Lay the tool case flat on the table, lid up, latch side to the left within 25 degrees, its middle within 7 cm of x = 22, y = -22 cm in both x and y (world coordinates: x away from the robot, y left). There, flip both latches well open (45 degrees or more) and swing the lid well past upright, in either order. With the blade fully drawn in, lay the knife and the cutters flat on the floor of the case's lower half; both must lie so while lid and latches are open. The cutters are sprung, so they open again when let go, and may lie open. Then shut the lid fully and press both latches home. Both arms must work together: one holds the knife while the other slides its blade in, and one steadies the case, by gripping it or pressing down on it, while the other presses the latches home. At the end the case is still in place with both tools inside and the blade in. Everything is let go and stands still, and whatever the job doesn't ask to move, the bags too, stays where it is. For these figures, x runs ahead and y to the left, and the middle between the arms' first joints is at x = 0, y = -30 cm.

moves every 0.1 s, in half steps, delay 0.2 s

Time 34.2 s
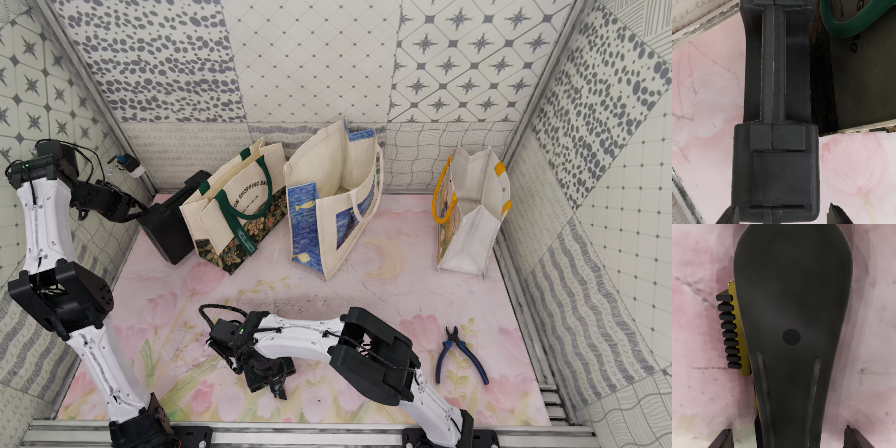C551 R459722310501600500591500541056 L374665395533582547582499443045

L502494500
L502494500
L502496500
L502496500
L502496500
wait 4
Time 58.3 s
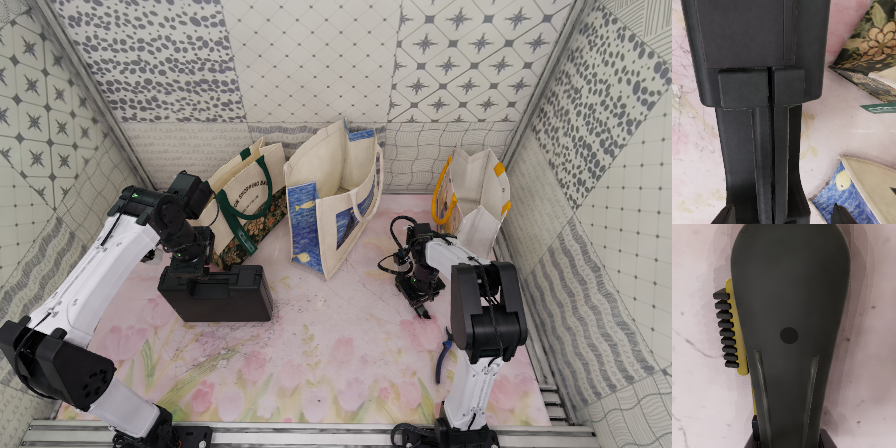C551 R548721358500600498591501541026 L424669355499599517500483599049

L503544490470502498500
L503532484476502495500
L503518482482502495500
L503516482486502495500
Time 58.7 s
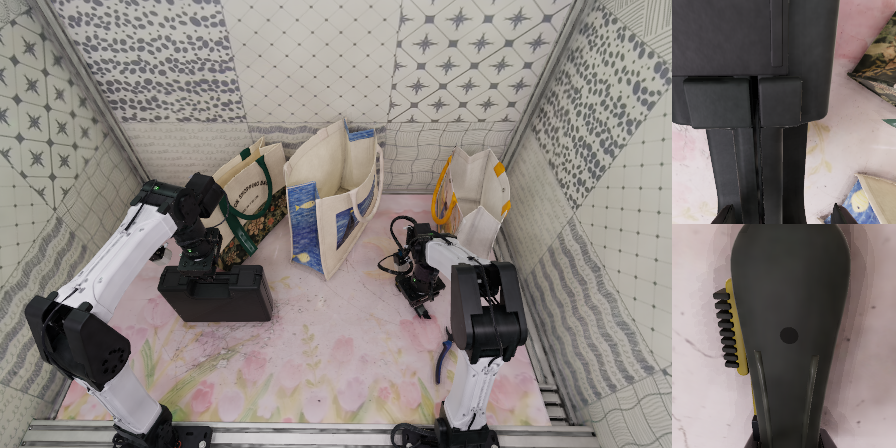C551 R548721358500600498591501541026 L424675356497600506499494600049

L503516484490502495500
L501518484492502494500
L501524484492502494500
L501524486492502494500
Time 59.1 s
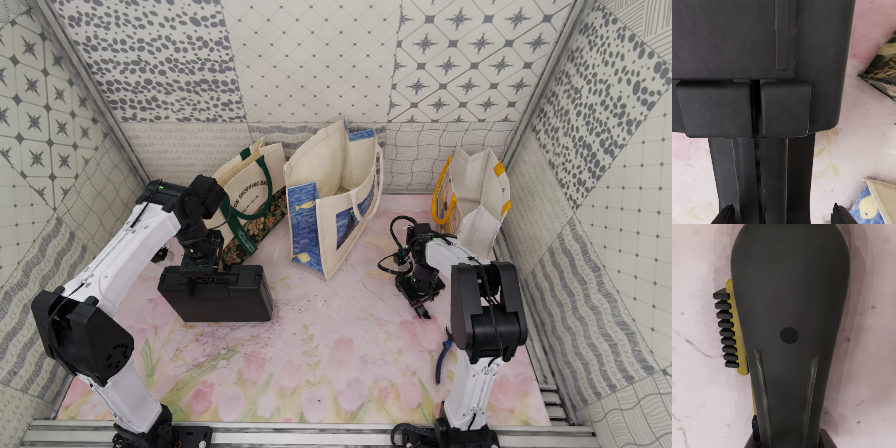C551 R548721358500600498591501541026 L424678355498600502499498600049

L503518490494502494500
L503510490496502494500
L503508490496502496500
L501506488496502496500
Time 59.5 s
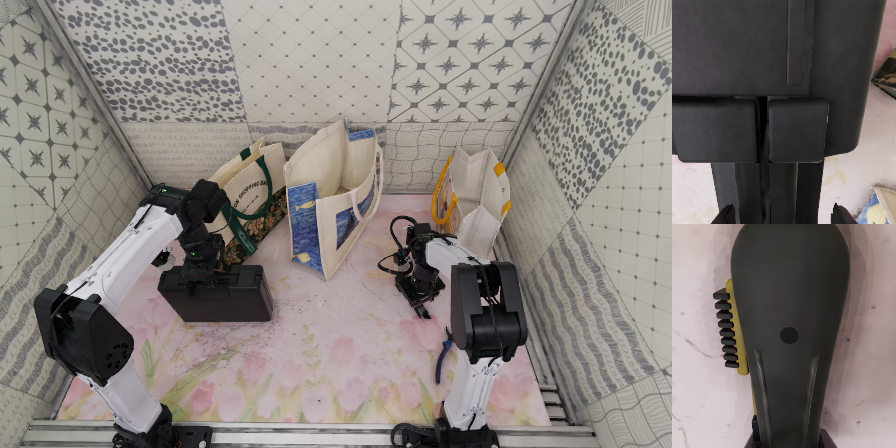C551 R548721358500600498591501541026 L424680355498600502499498600049

L501504488496502496500
L501504488496502496500
L501502488496502496500
L502498492
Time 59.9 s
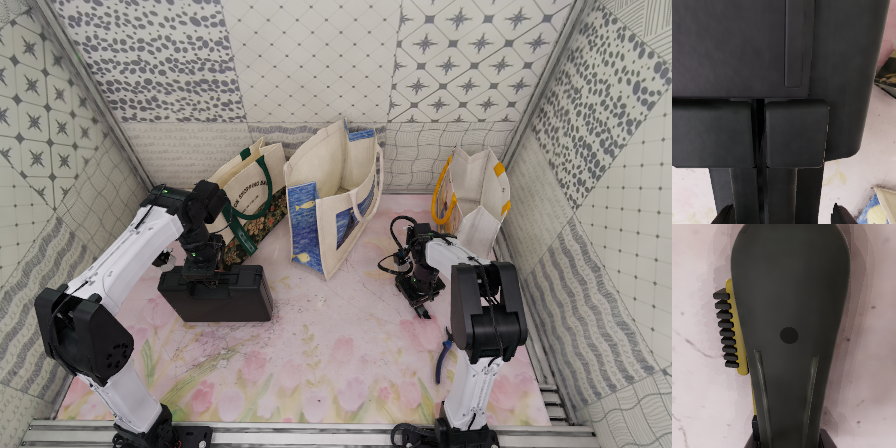C551 R548721358500600498591501541026 L425681355498600500499500600049

L500496494
L500496496
L500496496
L498496496
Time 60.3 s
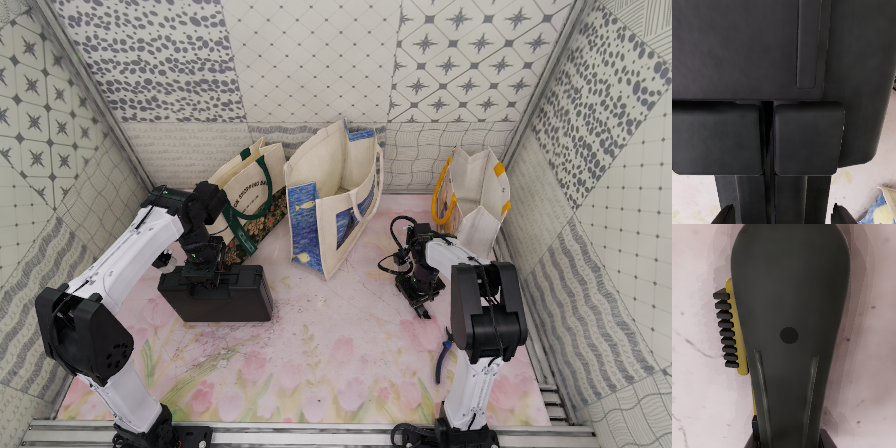C551 R548721358500600498591501541026 L425681354500600499500501600049

L498496496
L498498496
hold
hold
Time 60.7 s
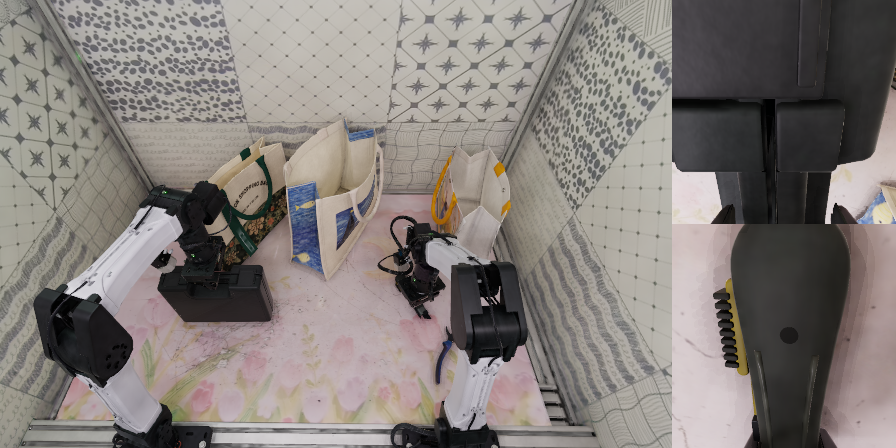C551 R548721358500600498591501541026 L425680354500600500500500600049

hold
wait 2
L500500500500500500460
L500500500500500500460
L500500500500500500469
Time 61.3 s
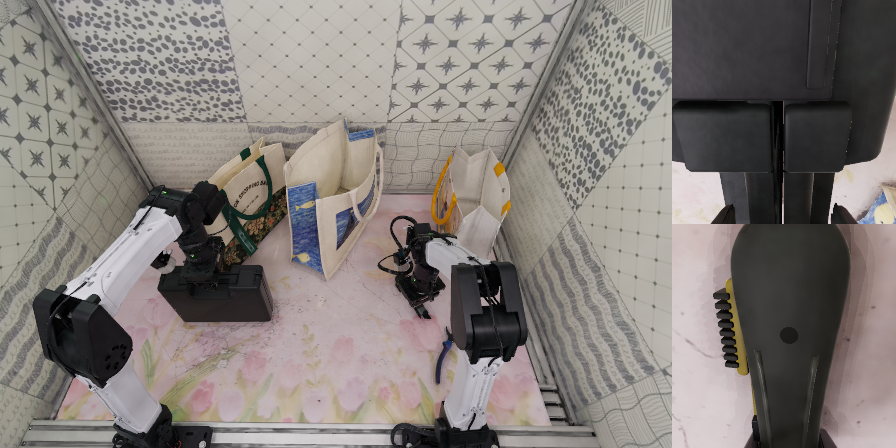C551 R548721358500600498591501541026 L425680354500600499500501600025

L500500502500500500482
L500500502500500500482
L500500502500500500482
hold
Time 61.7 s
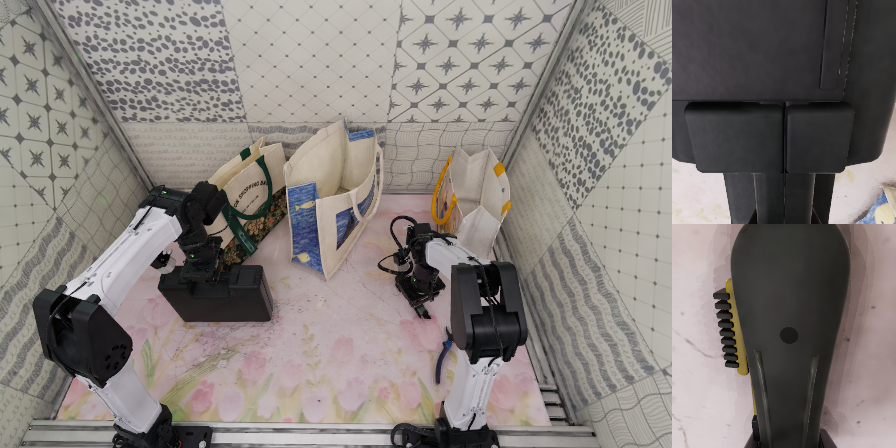C551 R548721358500600498591501541026 L425680354500600499500501600019

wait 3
L501472486512502499490
L502446472522504501490
L513430449534512498490
L520416439546520497490
L530426434552526495490
L533440444552530493490
L534456460552530493490
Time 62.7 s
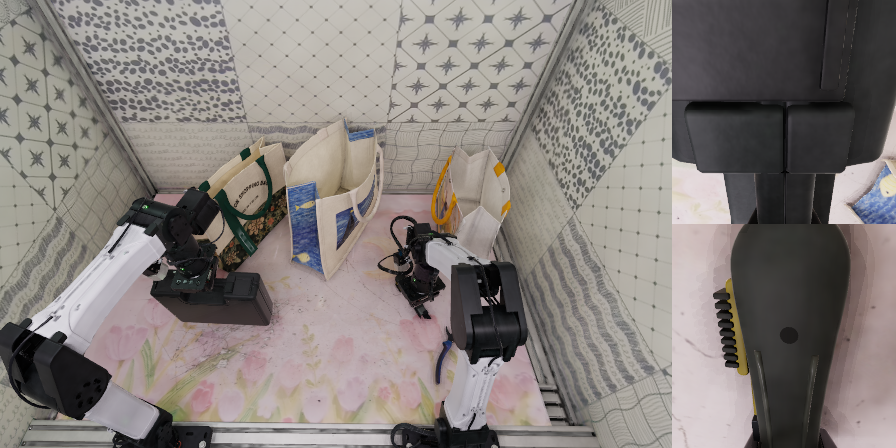C551 R548721358500600498591501541026 L427671341503599514510486599019

L536460474554532491490
L537464484555534487490
L537464490557536483490
L536468498555538481490
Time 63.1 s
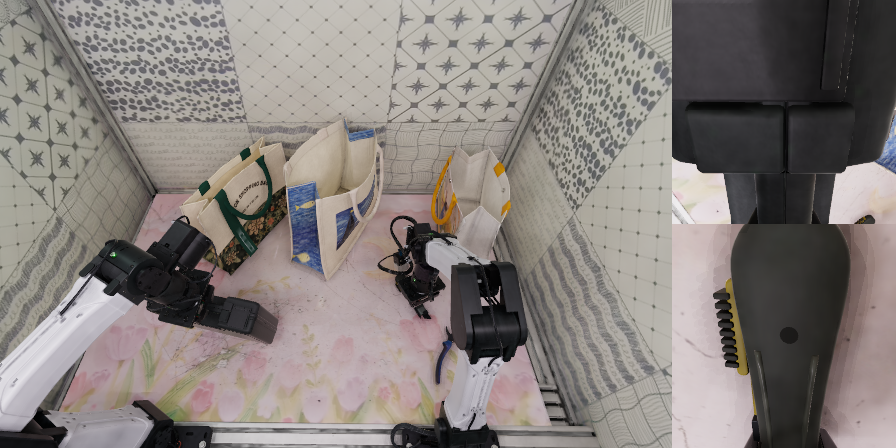C551 R548721359500600498591501541026 L430669327511595530529469590019

L538468504555540479490
L541470512553542475490
L547466515552544471490
L551462521550548465490
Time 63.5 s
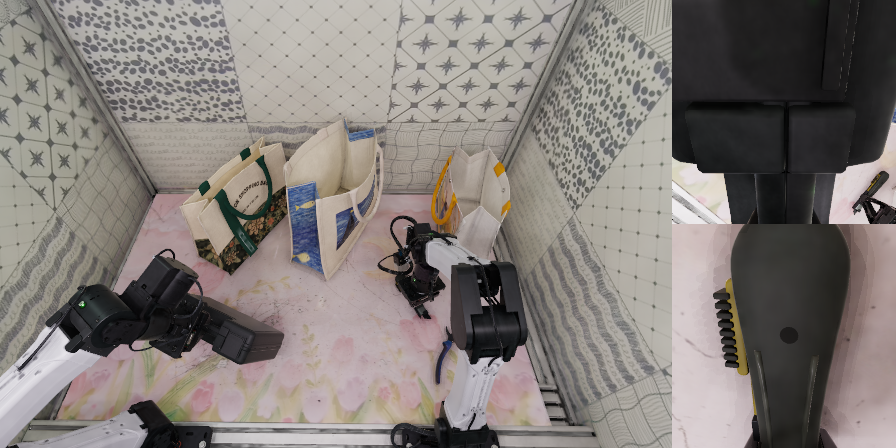C551 R548721359500600498591501541026 L430671320520590538543457579019

L555458523550552461490
L556454531550554459490
L558450533551556457490
L560446538551560455490
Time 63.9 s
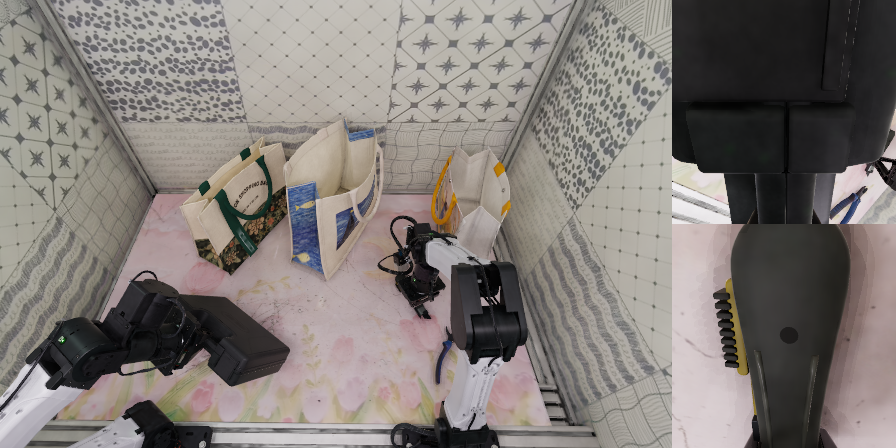C551 R548721359500600498591501541026 L431675316536584540552446566019

L563442540553564453490
L565438546553568451490
L567438546555572451490
L569438550555574449490
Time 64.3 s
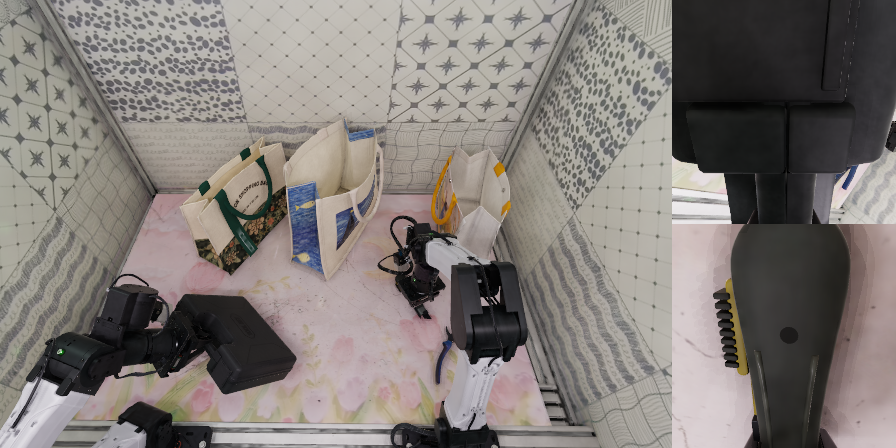C551 R548721359500600498591501541026 L432678317554576537554435553019

L569442552553576449490
L567442552553574447490
L565442554551572445490
L566442556551568443490
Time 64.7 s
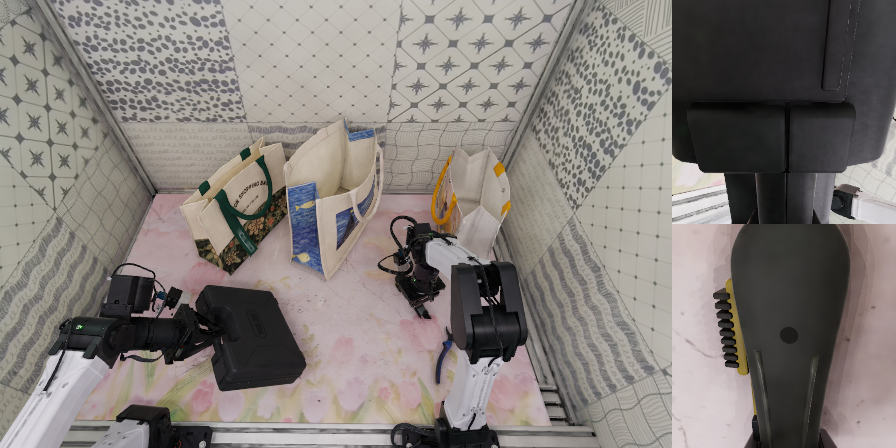C551 R548721359500600498591501541026 L437681322573565521556426537019

L566440558549566441490
L560452556547556443490
L553470549545546445490
L542488532537530452490
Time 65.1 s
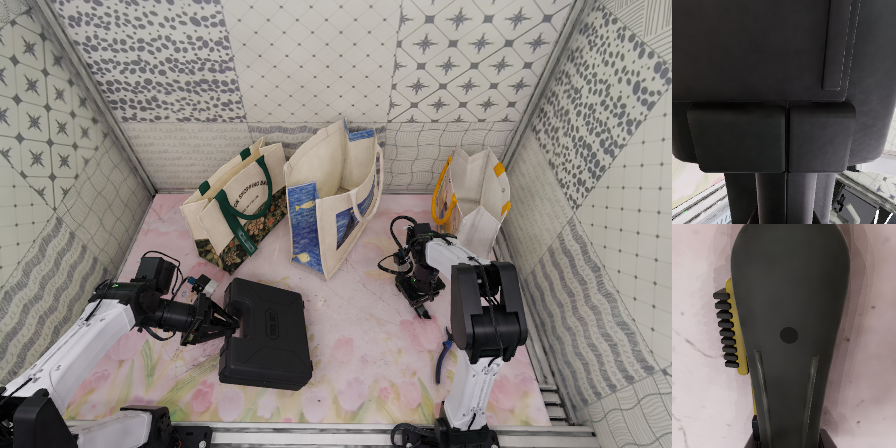C551 R548721359500600498591501541026 L442685329584554502552417519019

L535496520532520458490
L533502514528512462490
L531504510522508463490
L529492512518506465490
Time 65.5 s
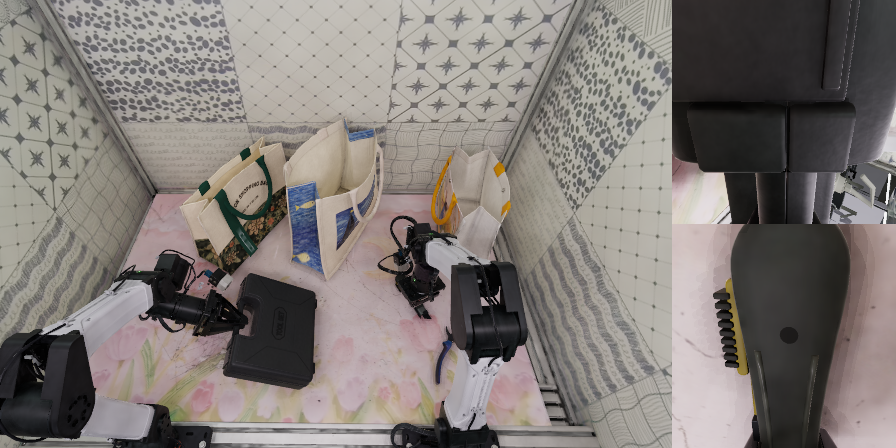C551 R548721359500600498591501541026 L444693331587549497549413507019

L525492513512506469490
L523496511508504473490
L520492507507504476490
L518494503505504478490
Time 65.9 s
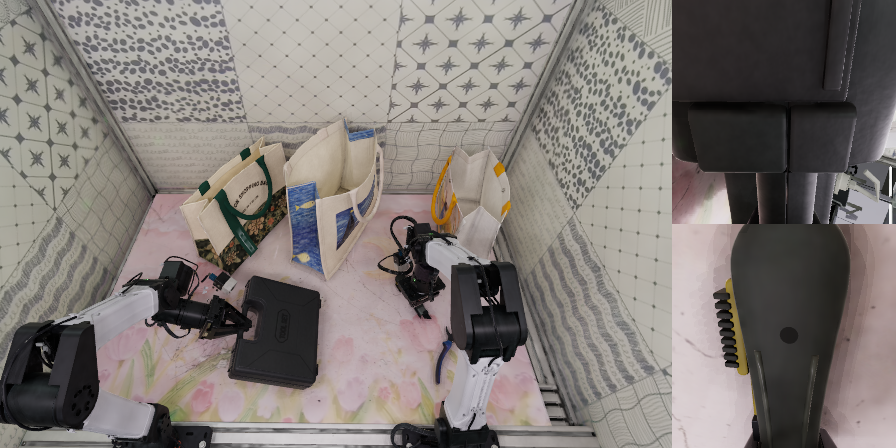C551 R548721359500600498591501541026 L445697332590544498544410501019

L518496503501502480490
L516500503501502482490
L516498501501502484490
L514500501501502486490
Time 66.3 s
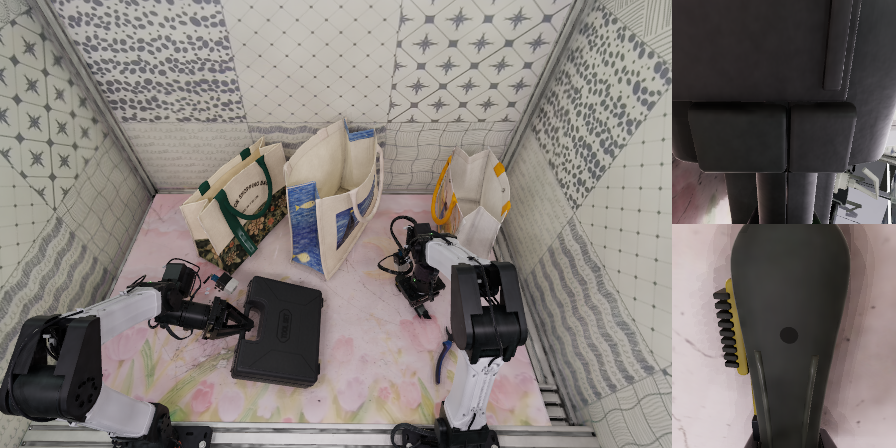C551 R548721359500600498591501541026 L446698332591540498540409499019

L514506501501502488490
L512510501501502488490
L512512503501502490490
L510508503502504492490
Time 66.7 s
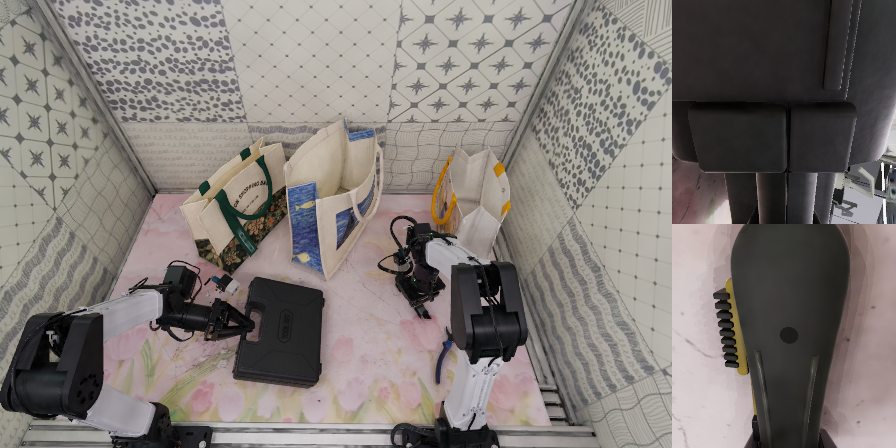C551 R548721359500600498591501541026 L446699332593538499538407499019

L510506501502504494490
L508504502
L508504502
L508504502
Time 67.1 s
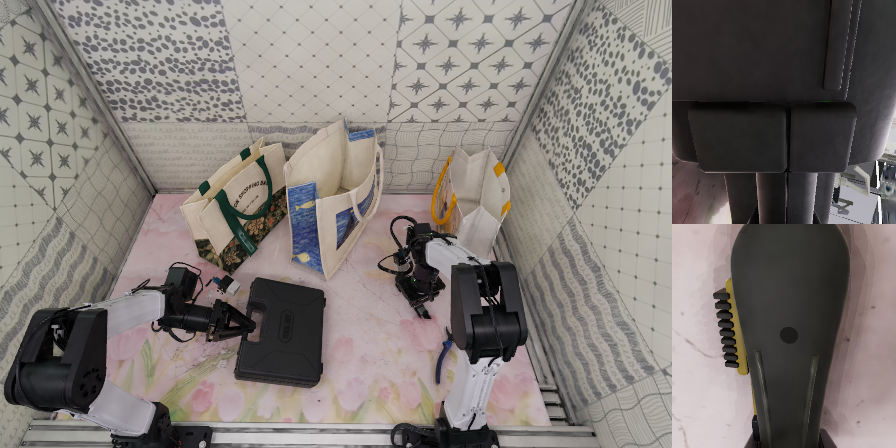C551 R548721359500600498591501541026 L447700333593536498536407499019

L508504502
L508502500
L506502500
L504500500
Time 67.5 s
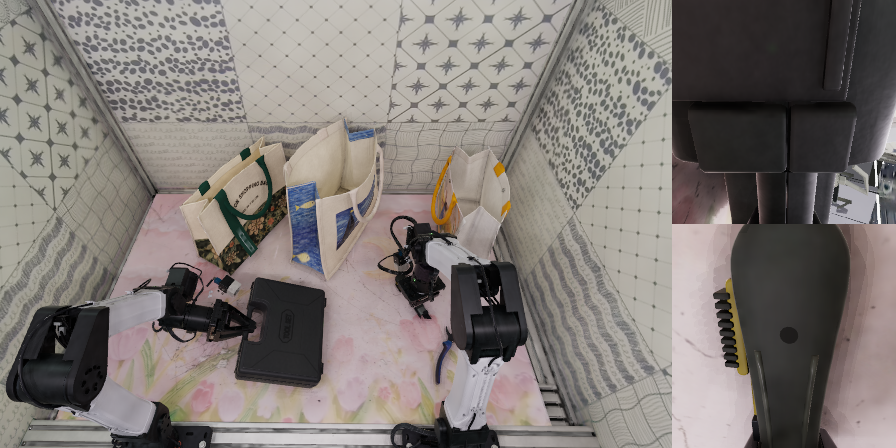C551 R548721359500600498591501541026 L447700333594535498535406499019

hold
hold
R500500500500500500521 L498504500502500500540
R500500500500500500521 L496510500502500500540
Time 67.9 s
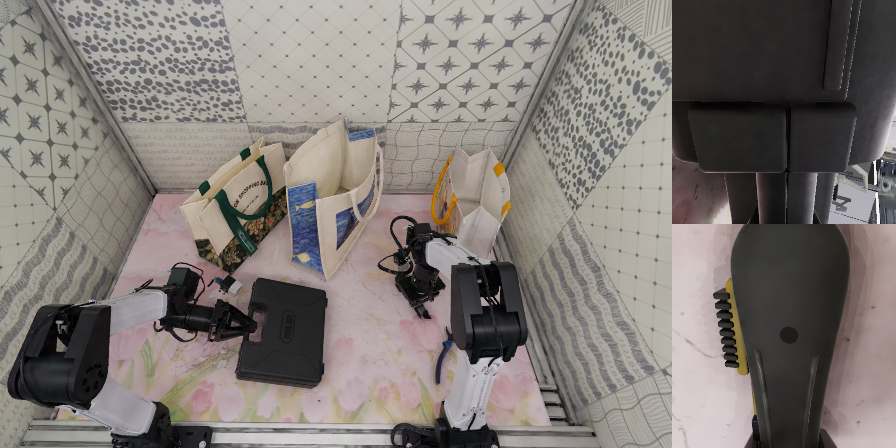C551 R548721359500600498591501541027 L448700333594535497535406499023

R500500500500500500518 L492514500500500500540
L492512500502500498529
R500470500 L490508501502498496523
R500440500 L490504501502498496510
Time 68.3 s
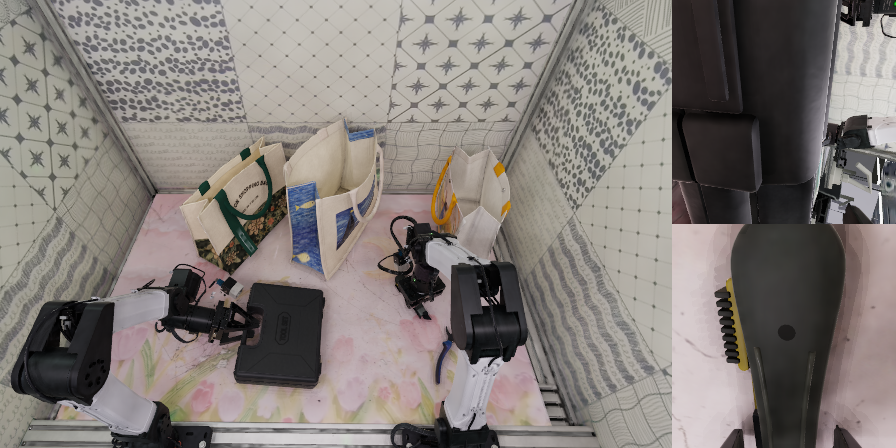C551 R548721359500600498591501541046 L447703332593537496537407499075

R500412500 L490502501
R500426496 L490498503502498496500
R489434477494494500500 L490498503502496494500
R478442461490490501500 L488498503502496494500
